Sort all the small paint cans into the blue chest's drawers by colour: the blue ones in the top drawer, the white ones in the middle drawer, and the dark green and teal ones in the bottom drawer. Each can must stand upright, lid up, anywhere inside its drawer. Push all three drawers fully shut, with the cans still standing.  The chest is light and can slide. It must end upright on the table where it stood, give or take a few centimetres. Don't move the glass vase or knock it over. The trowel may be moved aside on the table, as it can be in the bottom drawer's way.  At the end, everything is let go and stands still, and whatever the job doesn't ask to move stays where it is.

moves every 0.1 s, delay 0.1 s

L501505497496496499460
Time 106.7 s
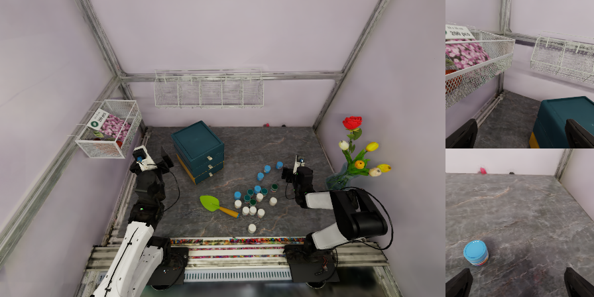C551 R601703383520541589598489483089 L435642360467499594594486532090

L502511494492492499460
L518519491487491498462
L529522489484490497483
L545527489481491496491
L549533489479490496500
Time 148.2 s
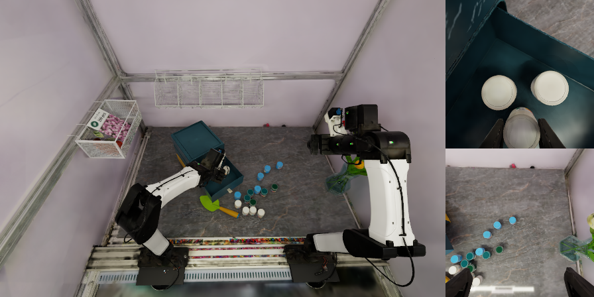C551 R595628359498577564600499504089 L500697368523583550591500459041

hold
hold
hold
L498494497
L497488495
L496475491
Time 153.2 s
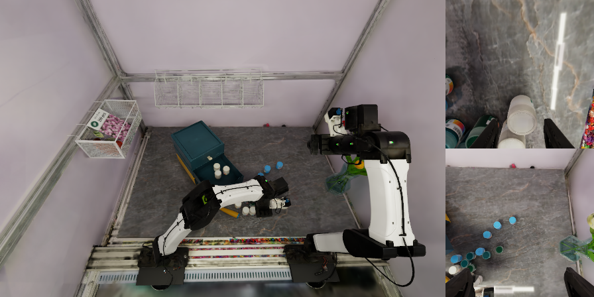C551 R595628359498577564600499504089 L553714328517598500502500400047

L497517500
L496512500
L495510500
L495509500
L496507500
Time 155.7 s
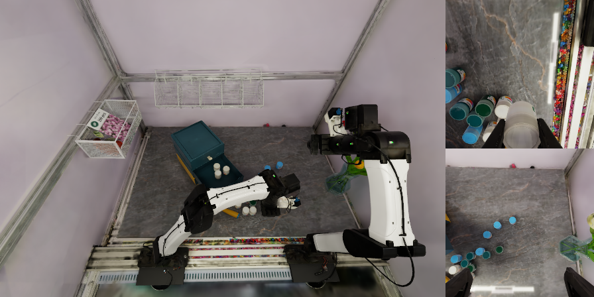C551 R595628359498577564600499504089 L553693322515599499498499400032

L427440528500520494500
L425452528499522496500
L427463527498524497500
L433476531498525499500
L437483535498525500500
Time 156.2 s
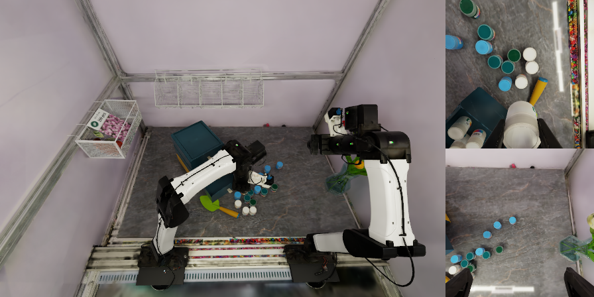C551 R595628359498577564600499504089 L526675339518598497482500402032

L456495540501523499500
L474507545502520498500
L489525538501517499500
L496535532500513500500
L499527516499509499500
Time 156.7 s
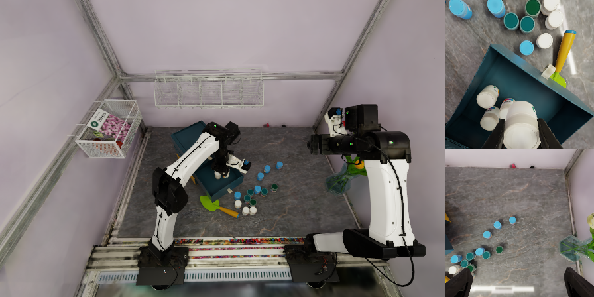C551 R595628359498577564600499504089 L510679359515599495465500406032

L499518504499505499500
L499509498499503499500
L499503497
L500498498
L500497498
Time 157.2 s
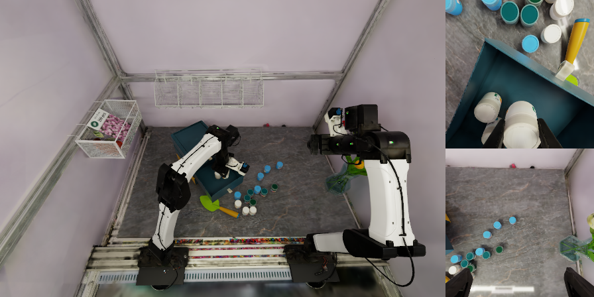C551 R595628359498577564600499504089 L510686362514599493459499409032

L499498497
L499498497
L500497497
L501494498
L501494499
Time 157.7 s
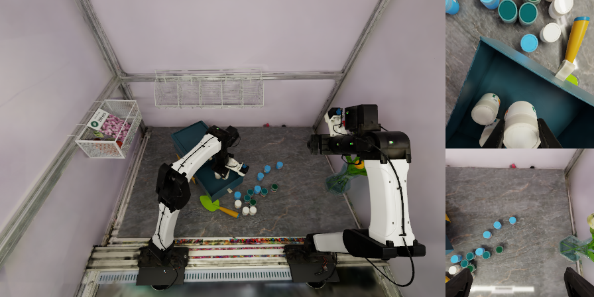C551 R595628359498577564600499504089 L509687361513599492459498409032

L501494499
L500494499
L500495499
L500496500
hold
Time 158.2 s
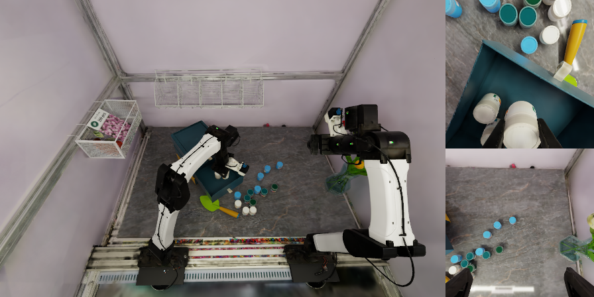C551 R595628359498577564600499504089 L510685361515599492459499409032

hold
hold
L503508502501499499500
L506515503503499498500
L506526502502499498500
L505531502
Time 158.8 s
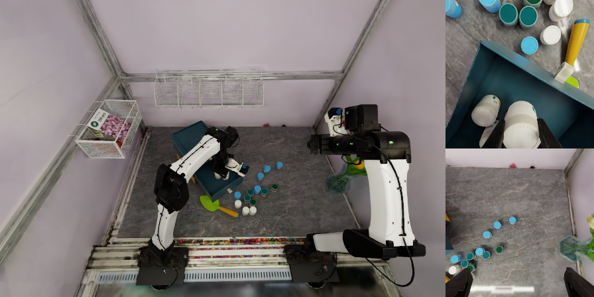C551 R595628359498577564600499504089 L510688361515599492459499409032

L504528502502499499500
L503523501501500499500
L504512501
L503504500501500499500
L502501500
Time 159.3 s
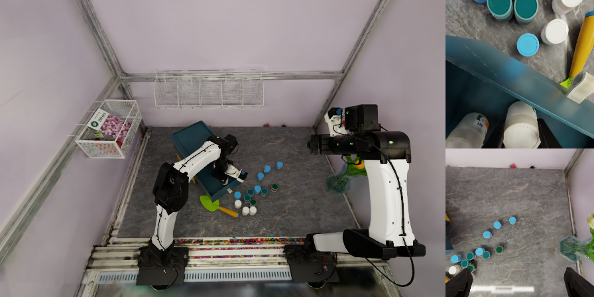C551 R595628359498577564600499504089 L509698360515599491459498409032

L502499499
L502499499
hold
L502499499
hold
L501499499501499500516
L501500499500499500516
L500501500500499500511
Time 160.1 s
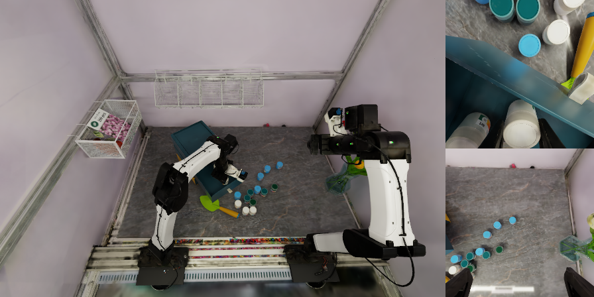C551 R595628359498577564600499504089 L510697360516598492459500409047

L499502500
L500503500
L500503499
L500496500
L499489500
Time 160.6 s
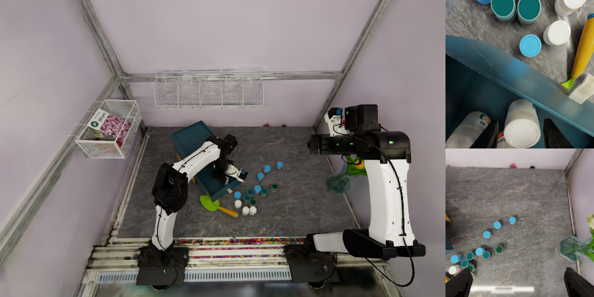C551 R595628359498577564600499504089 L510697360516598493460500409047

L500471500
L501454500499499500500
L501445494498496500500
L499449485494493501500
L505470474492489501500
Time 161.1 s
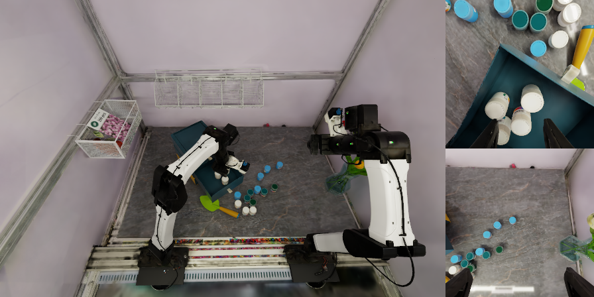C551 R595628359498577564600499504089 L511681362521598499462507408047

L514485470493486501500
L531506461495485501500
L542513456499484500500
L547526457502485498500
L549536465505486497500
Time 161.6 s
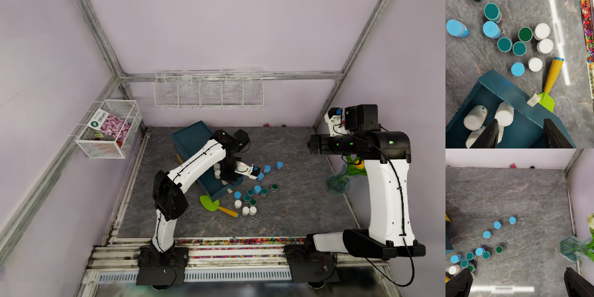C551 R595628359498577564600499504089 L523680344520598493475499403047

L542549475505487498500
L539555481505489499500
L530551488505491499500
L524546492505494499500
L514538498504496501500
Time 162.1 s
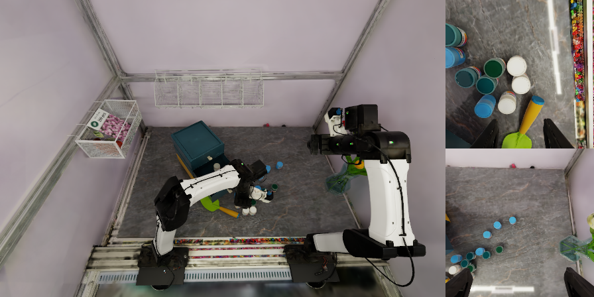C551 R595628359498577564600499504089 L533698330518598494483497402047

L507532500502498503500
L504522503502499503500
L502516504502499503500
L501513504502500503500
L501512504502500503500
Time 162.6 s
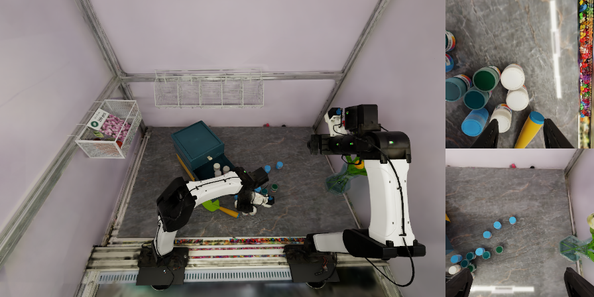C551 R595628359498577564600499504089 L534704329519598495485498401047

L500512503502500503500
L500512503502500504500
L500511502501501503500
L500507502
L500502502
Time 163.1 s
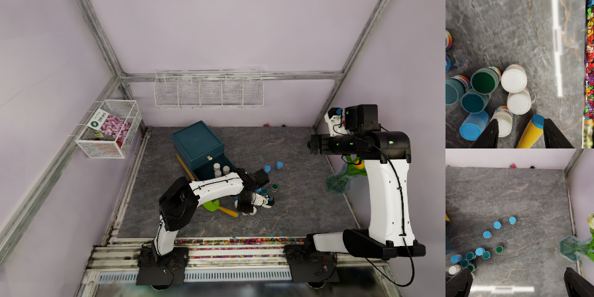C551 R595628359498577564600499504089 L534707329516599496485498401047

L501499501
L501498501
hold
hold
hold
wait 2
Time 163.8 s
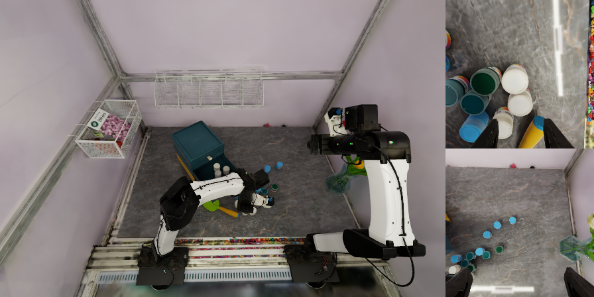C551 R595628359498577564600499504089 L534707330516599497485499401047

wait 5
L501498501
hold
hold
hold
hold
L502505501501500499500
L504510502
L503516502501500498500
L500523501
L496530499
L496531499
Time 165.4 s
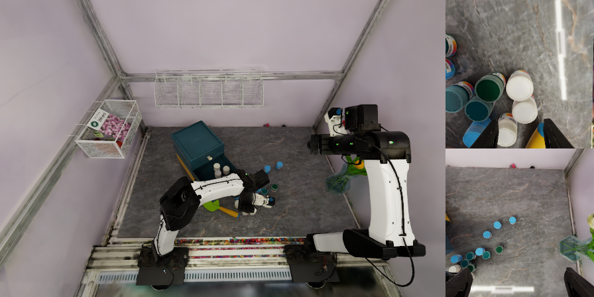C551 R595628359498577564600499504089 L536709331519598498485501401047

L496529498499500502500
L495527498
L495521497498499503500
L494516497498499503500
L494512498498499503500
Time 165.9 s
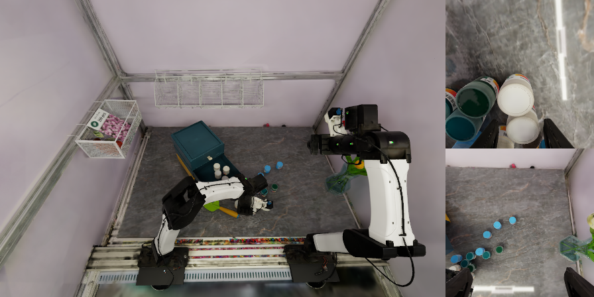C551 R595628359498577564600499504089 L536716330518598498484501401047

L494510498
L495509498
L495509498
L494509498
L495509498
L495508498499500502479
L495507498499500502479
L496504499500500501488
